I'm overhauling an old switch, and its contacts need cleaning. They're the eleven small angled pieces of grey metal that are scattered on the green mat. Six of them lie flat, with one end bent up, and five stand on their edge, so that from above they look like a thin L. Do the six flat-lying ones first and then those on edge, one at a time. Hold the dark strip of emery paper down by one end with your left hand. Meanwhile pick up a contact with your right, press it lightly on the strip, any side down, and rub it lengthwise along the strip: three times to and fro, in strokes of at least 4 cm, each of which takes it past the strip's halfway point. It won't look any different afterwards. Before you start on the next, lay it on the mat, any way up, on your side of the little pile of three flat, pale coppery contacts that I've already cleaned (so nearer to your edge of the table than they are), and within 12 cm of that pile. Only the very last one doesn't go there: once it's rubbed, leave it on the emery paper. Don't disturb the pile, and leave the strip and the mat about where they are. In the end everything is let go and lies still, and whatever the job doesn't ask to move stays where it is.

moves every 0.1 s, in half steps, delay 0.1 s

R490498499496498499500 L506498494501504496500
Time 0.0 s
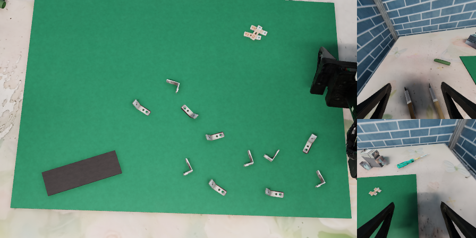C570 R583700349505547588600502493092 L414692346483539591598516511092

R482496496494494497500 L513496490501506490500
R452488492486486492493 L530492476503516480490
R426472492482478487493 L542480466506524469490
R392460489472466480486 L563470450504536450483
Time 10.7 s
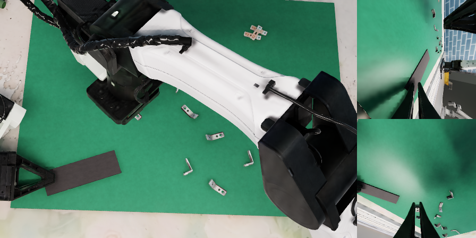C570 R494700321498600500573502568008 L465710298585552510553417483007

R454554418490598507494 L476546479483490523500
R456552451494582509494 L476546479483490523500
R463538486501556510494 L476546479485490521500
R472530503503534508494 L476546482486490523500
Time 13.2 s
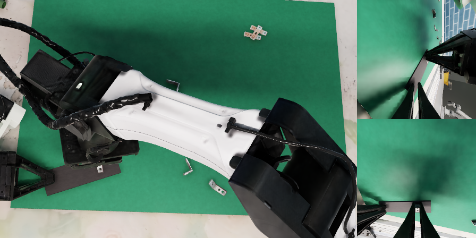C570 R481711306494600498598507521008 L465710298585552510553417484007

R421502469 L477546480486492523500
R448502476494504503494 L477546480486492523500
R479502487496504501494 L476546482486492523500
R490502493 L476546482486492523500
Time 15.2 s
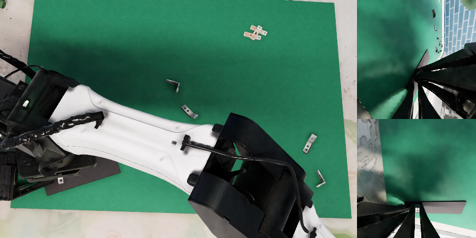C570 R469711302493600498598507521008 L465710298585552510553417484007

R540506511 L477546480486492523500
R578506527 L477546480486492523500
R608506533 L477546480486492523500
R635506543500498492494 L477546480486492523500
R620506541503498486494 L477546480487492524500
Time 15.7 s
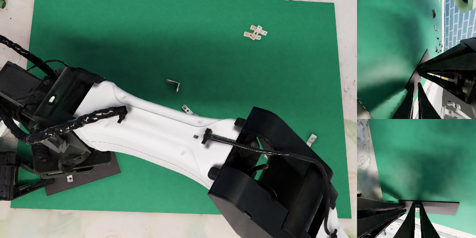C570 R474711303487599495597514520008 L465710298585552510553417484006

R599506534506496486494 L477546480486492523500
R559504517506494486494 L477546480486492523500
R535504507507496484494 L477546480486492523500
R535504507507498484494 L477546480486492523500
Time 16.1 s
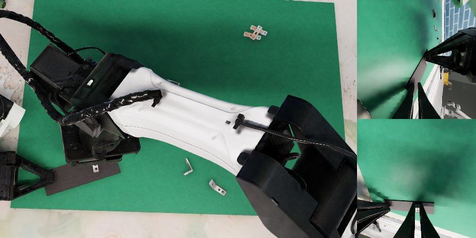C570 R482711307485599494597515520008 L465710298585552510553417484006

R535504507507498484494 L477546480487492524500
R537504508507498484494 L477546480486492523500
R534504506506498486494 L477546480486492523500
R533504507506498486494 L477546480486492523500
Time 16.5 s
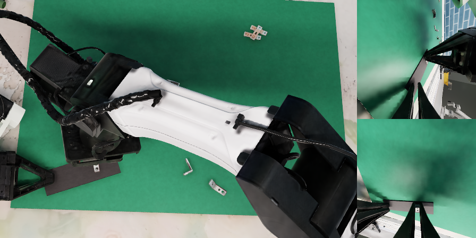C570 R482711307486599494597515520008 L465710298585552510553417484006

R533504507506498486494 L477546480486492523500
R533504507506498486494 L477546480486492523500
R533504507506498486494 L477546480486492523500
R500504494506498486494 L477546480486492523500
R463502483506498486494 L477546480486492523500
R432502475507498487494 L477546480486492523500
R404502464506498494494 L477546480486492523500
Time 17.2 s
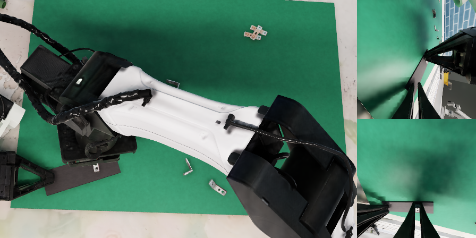C570 R481711307492600495598508520008 L465710298585552510553417484006

R414500462501500504494 L477546480487492524500
R435500469499500510494 L477546480487492524500
R467500482496502510494 L477546480486492523500
R479500487497502508494 L477546480486492523500
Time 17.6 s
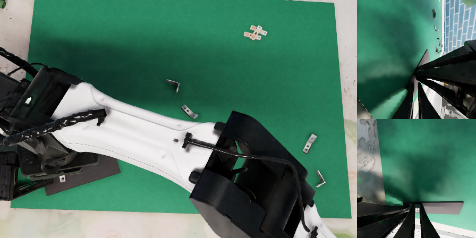C570 R469711303493600497597507521008 L465710298585552510553417484006

R528504506499500504494 L477546480486492523500
R578506524501498499494 L477546480487492521500
R612506535 L477546480486492523500
R640506543500498492494 L477546480486492523500
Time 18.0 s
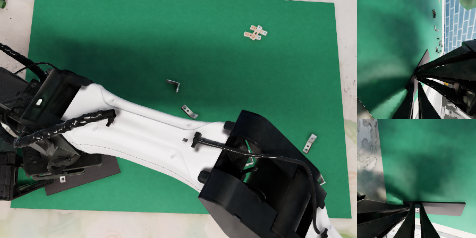C570 R471711303488599497597513520008 L465710298585552510553417484006

R627506542501498487494 L479546479486492523500
R606506535504496484494 L477546480486492523500
R533504507506494486494 L477546480486492523500
R476504485507494484494 L479546479486492523500
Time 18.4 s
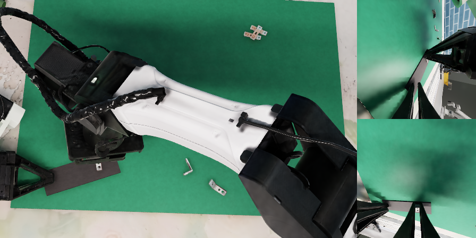C570 R483711307486599494597515519008 L465710298585552510553417484006

R436502471507496484494 L479546479486492523500
R402502459506498489494 L477546480486492523500
R405500459503498500494 L479546479486492523500
R429500466500500506494 L479546479486492523500
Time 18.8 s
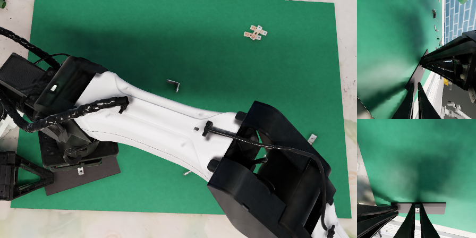C570 R474711305493600497597507522008 L465710298585552510553417484006

R467502479 L479546479486492523500
R484502490 L477546480486492523500
R534504508500500500494 L479546479486492523500
R582506525500500497494 L479546479486492523500
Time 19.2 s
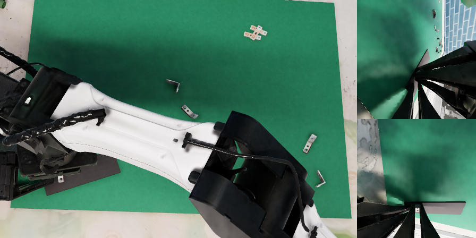C570 R469711302492600497598508521008 L465710298585552510553417484006

R618506535 L479546479486492523500
R643506543500498492494 L479546479486492523500
R627506542503498486494 L479546479486492523500
R602506534506496486494 L477546480486492523500
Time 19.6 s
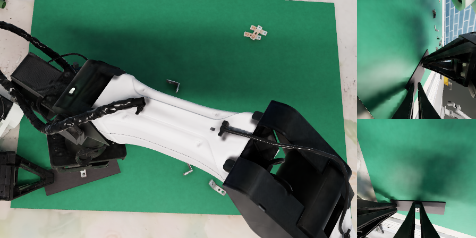C570 R480711305486599494597515519008 L465710298585552510553417484006

R559504517506494486494 L479546479486492523500
R535504507507494484494 L479546479486492523500
R534504506506498483494 L479546479486492523500
R533502507507498484494 L479546479486492523500
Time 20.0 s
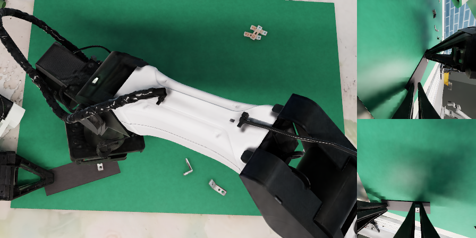C570 R484711307486599494597515520008 L465710298585552510553417484006

R533504507507498484494 L479546479486492523500
R534504508507498484494 L479546479486492523500
R534504508507498484494 L479546479486492523500
R534504508506498486494 L479546479486492523500
R534504508506498486494 L479546479486492523500
R533504507506498486494 L479546479486492523500
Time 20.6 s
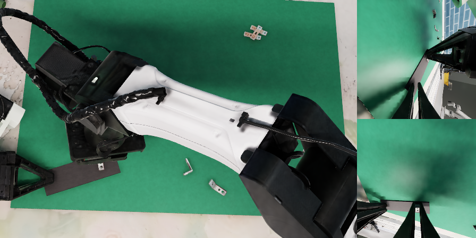C570 R484711307487599494597514520008 L465710298585552510553417484006

R530504504506498486494 L479546479486492523500
R521480504506498486494 L479546479486492523500
R511456503506498486494 L479546479486492523500
R516438513506500489494 L482540482487492518500
R511422520506502497494 L484534485490494516500
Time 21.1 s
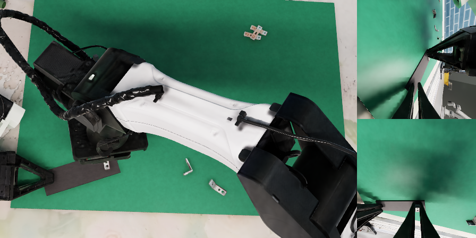C570 R486710308493600495598508520008 L465710298585552510553417484006

R533430541506504500494 L489526489493494513500
R555438561506508500494 L493520493494496509500
R582448596506512500494 L496514496497498506500
R598450617510514501494 L499508499500498503500
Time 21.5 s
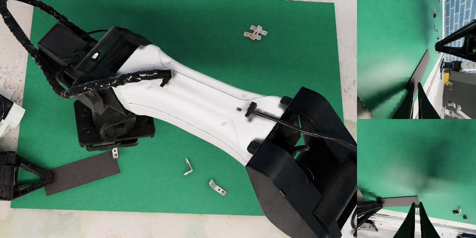C570 R492706313497600493599504517008 L465710298585552510553417484006

R604452628511512503494 L499508499
R605458630511510500494 L497508497
R602462627511508500494 L497508497
R600472624508506497494 L497508497
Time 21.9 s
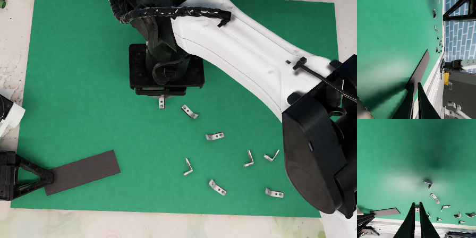C570 R509703333498600496600502504008 L465710298585552510553417484006

R591492601506504494494 L497508497
R580502587506502494494 L497508497
R555508558 L497508497
R536510544506498500494 L497508497
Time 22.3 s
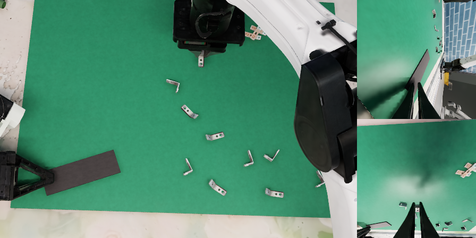C570 R525705350501600496600499496008 L465710298585552510553417484006

R513504527507496501494 L497508497
R502502524510496504494 L497508497
R496498521511496503494 L497508497
R496498518510496504494 L497508497
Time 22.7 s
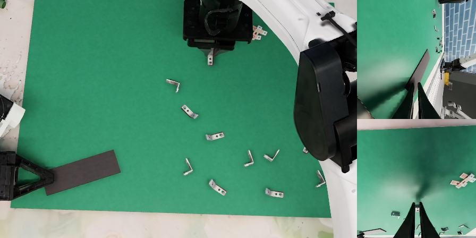C570 R528709352502600495600498497008 L465710298585552510553417484006

R499500513508498503494 L497508497
R500500511507498501494 L497508497
R499498510507498501494 L497508497
R500496511508498503494 L497508497
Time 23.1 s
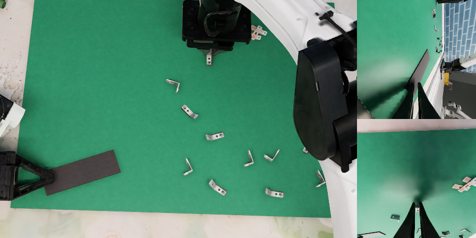C570 R527711353502600496600498497008 L465710298585552510553417484006

R500492511508498503494 L497508497
R501490510506498503494 L497508497
R500486511506498503494 L497508497
R499486510507498504494 L497508497
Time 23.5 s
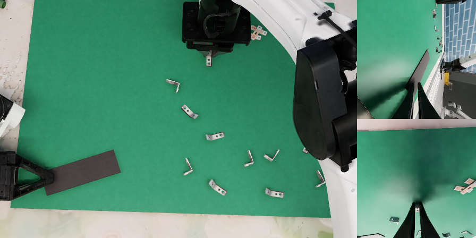C570 R527712352502600496600498498008 L465710298585552510553417484006

R499486510508498503494 L497508497
R500486511508498503494 L497508497
R500486508506498503494 L497508497
R500486508506498503494 L497508497
R500480506506498503494 L497508497
R500474503 L497508497
R500476503 L497508497
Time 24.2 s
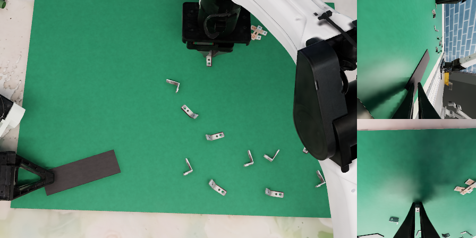C570 R527712353502600496600498499008 L465710298585552510553417484006

R500476503 L497508497
R499474504504502501514 L497508497
R499474504504502501512 L497508497
R500458506506502503510 L497508497
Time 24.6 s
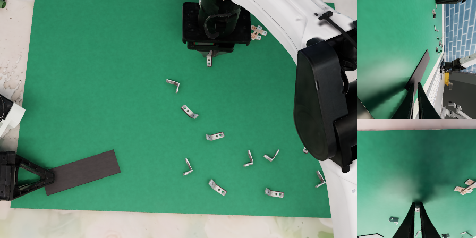C570 R527712353502600497600498499014 L465710298585552510553417484006

R499442504 L497508497
R497428494504494501500 L497508497
R493418484504486501500 L497508497
R487428453503464500500 L497508497
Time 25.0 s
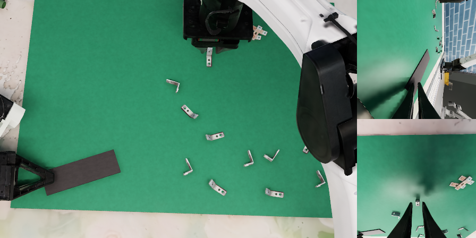C570 R527707353501600498600499500019 L465710298585552510553417484006

R483440427501444501500 L497508497
R474478395500424500505 L497508497
R466514384500412500505 L497508497
R463526396501412501500 L497508497
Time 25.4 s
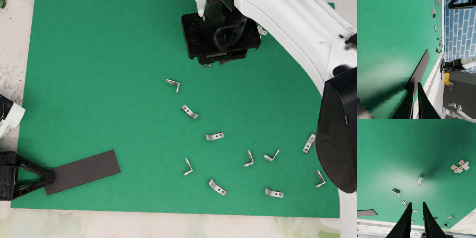C570 R527700340502600498597499525022 L465710298585552511553417483006

R461522414504414504500 L497508497
R466506446507432507500 L497508497
R472498466507448507500 L497508497
R479494487507470507500 L497508497
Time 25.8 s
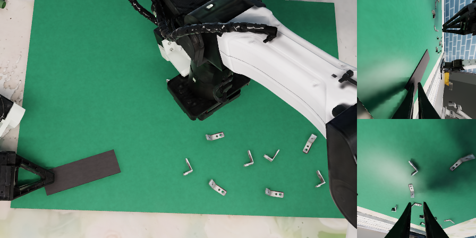C570 R523705325503600497580500560023 L465710298585552511553417483006

R486496494504482504500 L497508497
R489496497503490503500 L497508497
R492496497501494501500 L497508497
R492496497 L497508497
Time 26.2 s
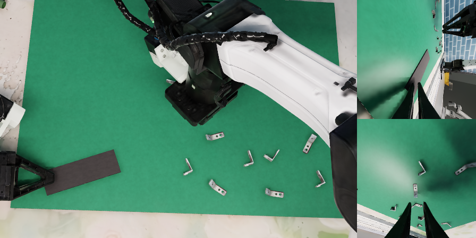C570 R522705324501600499574500567023 L465710298585552511553417483006

R491496494 L497508497
R493496496 L497508497
R494496497 L497508497
R499496499 L497508497
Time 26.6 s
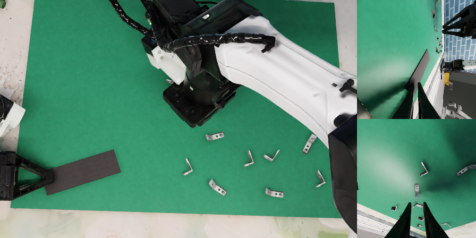C570 R521705324501600499573500568023 L465710298585552511553417483006

R500496500 L497508497
L497508497
L497508497
L497508497
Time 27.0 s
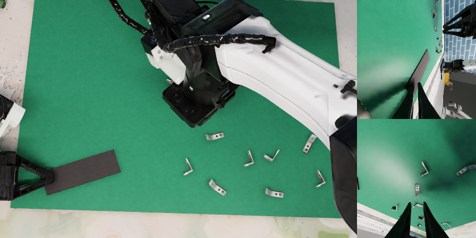C570 R521704324501600500573500568023 L465710298585552511553417483006

L497508497
R500506500500498500500 L497508497
R499514501500496500500 L497508497
R497528500 L497508497
R499540499 L497508497
R500544497 L497508497
R499542501 L497508497
